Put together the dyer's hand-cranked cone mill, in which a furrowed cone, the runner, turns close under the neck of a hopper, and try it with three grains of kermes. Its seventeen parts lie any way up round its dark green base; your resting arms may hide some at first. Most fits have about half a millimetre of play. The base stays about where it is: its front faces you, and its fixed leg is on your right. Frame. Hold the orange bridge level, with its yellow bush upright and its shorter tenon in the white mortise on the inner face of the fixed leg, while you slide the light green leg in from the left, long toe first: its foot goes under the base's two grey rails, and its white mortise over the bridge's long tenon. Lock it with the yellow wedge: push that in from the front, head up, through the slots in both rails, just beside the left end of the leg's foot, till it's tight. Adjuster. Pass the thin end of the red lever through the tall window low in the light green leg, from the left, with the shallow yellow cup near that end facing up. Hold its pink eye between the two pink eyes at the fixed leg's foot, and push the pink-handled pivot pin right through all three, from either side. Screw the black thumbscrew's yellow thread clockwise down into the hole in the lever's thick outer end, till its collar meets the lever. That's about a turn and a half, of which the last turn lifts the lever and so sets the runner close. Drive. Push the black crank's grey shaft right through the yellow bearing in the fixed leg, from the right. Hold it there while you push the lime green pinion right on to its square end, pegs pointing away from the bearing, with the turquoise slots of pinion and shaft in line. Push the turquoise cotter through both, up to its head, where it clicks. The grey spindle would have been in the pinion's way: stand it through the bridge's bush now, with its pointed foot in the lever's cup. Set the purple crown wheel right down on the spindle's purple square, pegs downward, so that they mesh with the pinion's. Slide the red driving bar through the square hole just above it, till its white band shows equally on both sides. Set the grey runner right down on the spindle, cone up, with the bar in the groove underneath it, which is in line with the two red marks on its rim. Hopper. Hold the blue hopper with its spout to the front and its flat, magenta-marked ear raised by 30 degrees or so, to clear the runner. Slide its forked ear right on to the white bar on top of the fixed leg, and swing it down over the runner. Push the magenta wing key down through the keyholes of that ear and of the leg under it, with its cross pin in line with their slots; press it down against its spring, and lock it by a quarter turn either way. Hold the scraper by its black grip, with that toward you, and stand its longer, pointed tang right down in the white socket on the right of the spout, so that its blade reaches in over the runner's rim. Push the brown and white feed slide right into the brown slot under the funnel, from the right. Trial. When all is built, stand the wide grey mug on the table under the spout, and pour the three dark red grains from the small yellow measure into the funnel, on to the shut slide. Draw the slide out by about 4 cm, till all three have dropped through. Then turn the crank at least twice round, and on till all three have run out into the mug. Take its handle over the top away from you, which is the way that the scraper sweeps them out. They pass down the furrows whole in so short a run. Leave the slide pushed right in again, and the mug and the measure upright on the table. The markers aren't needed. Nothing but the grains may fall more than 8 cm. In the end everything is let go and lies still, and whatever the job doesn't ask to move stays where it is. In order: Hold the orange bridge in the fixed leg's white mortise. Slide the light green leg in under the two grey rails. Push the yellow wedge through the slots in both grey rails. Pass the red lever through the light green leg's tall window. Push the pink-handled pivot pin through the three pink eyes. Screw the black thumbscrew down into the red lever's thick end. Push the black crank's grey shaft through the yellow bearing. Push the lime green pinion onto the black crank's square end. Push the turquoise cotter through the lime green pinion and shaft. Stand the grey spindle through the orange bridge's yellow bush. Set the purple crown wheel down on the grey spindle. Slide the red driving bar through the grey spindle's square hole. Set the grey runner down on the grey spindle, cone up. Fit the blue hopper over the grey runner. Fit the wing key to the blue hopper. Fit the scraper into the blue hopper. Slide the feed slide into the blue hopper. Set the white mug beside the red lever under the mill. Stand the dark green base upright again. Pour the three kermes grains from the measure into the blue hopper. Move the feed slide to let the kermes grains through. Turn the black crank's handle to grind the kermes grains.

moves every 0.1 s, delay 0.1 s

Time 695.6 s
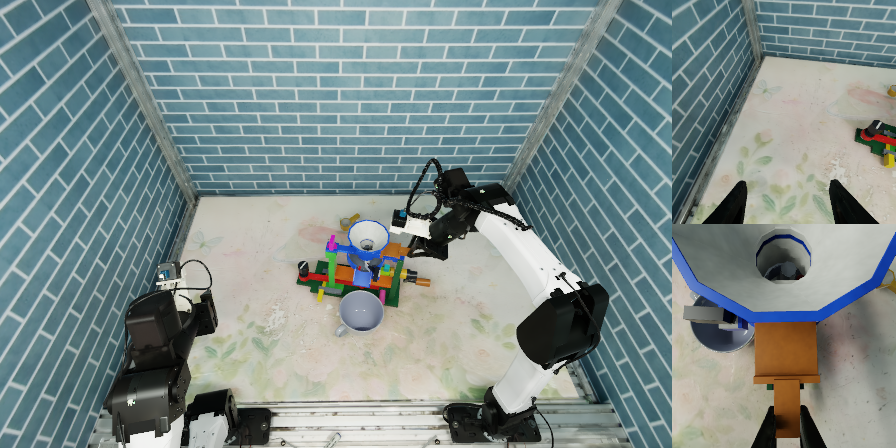C550 R544670369452587513519496598016 L428653330484552584598499519059

R503500498
R503500498
R502500498
R501500499
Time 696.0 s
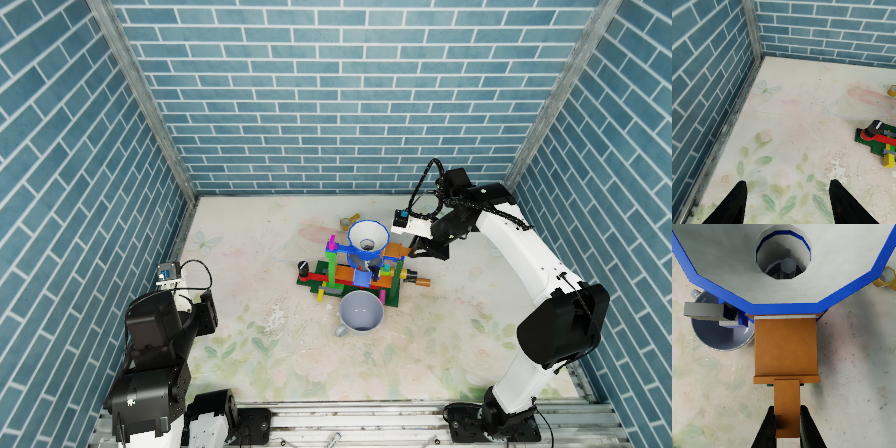C550 R545670369452587512519497598016 L428653330484552584598499519059

hold
hold
R498500500
R498500500
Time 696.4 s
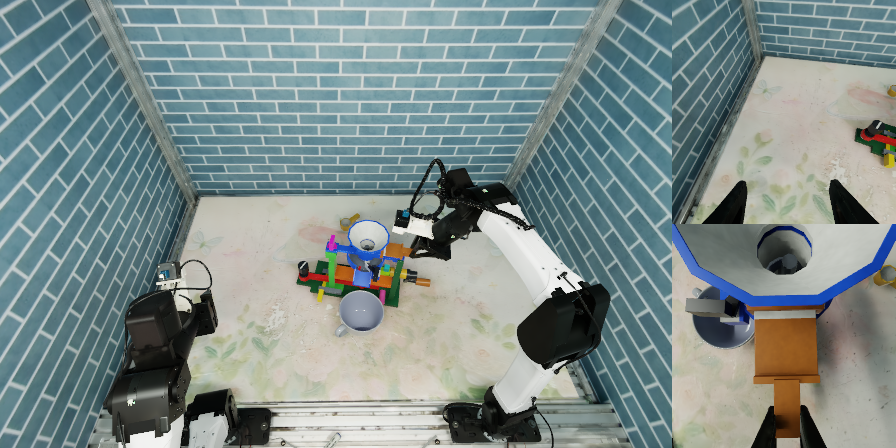C550 R546670368452587512518497598016 L428653330484552584598499519059

R498500500
R498500500
R498500501
hold
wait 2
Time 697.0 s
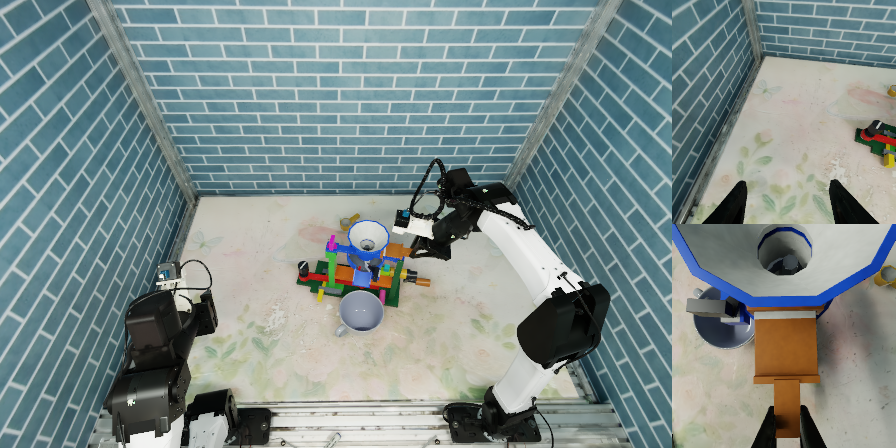C550 R546670368451587511518497598016 L428653330484552584598499519059

hold
hold
hold
hold
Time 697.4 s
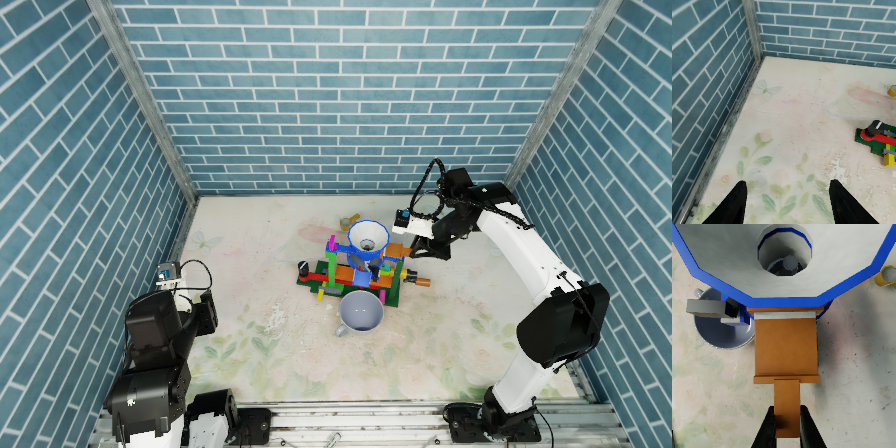C550 R545670368451587511518498598016 L428653330484552584598499519059

hold
hold
hold
hold
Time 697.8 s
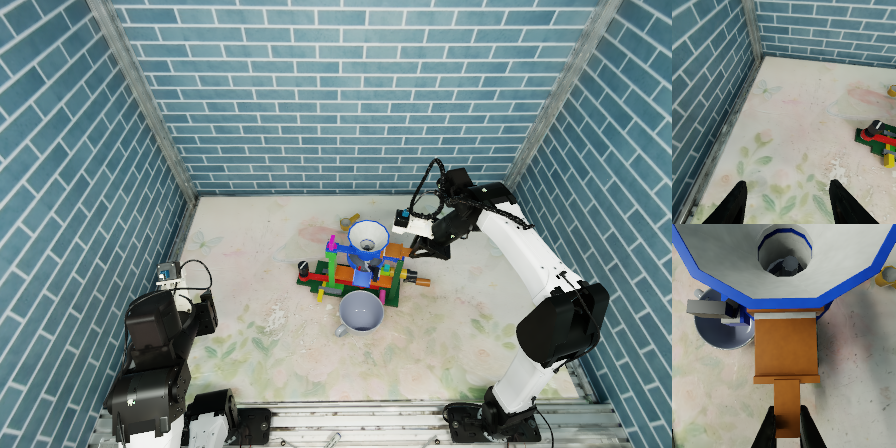C550 R545670368451587511518498598016 L428653330484552584598499519059

hold
hold
hold
hold
